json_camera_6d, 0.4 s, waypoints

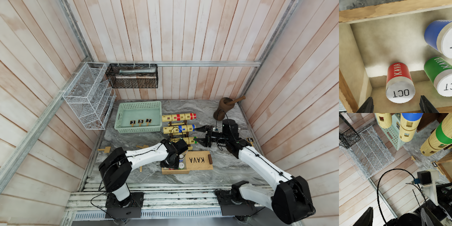R 146 120 772, -90 -6 43, 6 97 25, 57. L 6 313 824, 4 61 79, 99 6 -10, 54. Camera 904, 0 -63 -77
{"right": {"position": [0.146, 0.120, 0.772], "rotation": [0.430, -0.256, 0.866, 0.061, 0.965, 0.254], "gripper": 0.057}, "left": {"position": [0.006, 0.313, 0.824], "rotation": [0.112, -0.789, 0.603, 0.993, 0.062, -0.104], "gripper": 0.054}}

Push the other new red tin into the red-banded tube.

{"right": {"position": [0.146, 0.120, 0.772], "rotation": [0.431, -0.255, 0.866, 0.061, 0.965, 0.254], "gripper": 0.057}, "left": {"position": [0.013, 0.323, 0.843], "rotation": [0.113, -0.764, 0.635, 0.994, 0.087, -0.072], "gripper": 0.053}}
